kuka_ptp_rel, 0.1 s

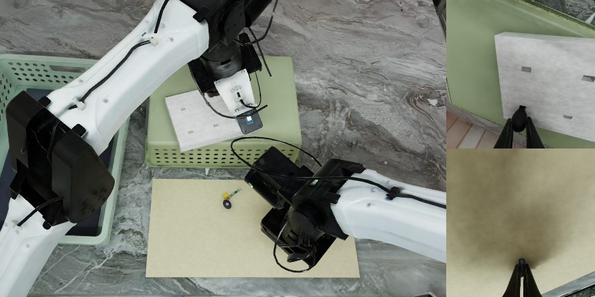R joints 44 89 43 -44 1 88, 162 -145 16, 0 0 -100, -69 -73 0, 5. L joints -40 144 147 -78 2 119, 406 -47 126, 18 -19 -96, -32 92 -24, 14. Camera 4 9 712, 43 -6 -90, -3 -100 6

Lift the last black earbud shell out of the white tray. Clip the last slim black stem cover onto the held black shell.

R: PTP_REL {A1 0.14, A2 -0.06, A3 -0.06, A4 0.00, A5 0.00, A6 0.14}
R: GRIP(0.9)
L: PTP_REL {A1 0.03, A2 -0.01, A3 0.15, A4 -0.16, A5 -0.05, A6 -0.01}
L: GRIP(0.0)
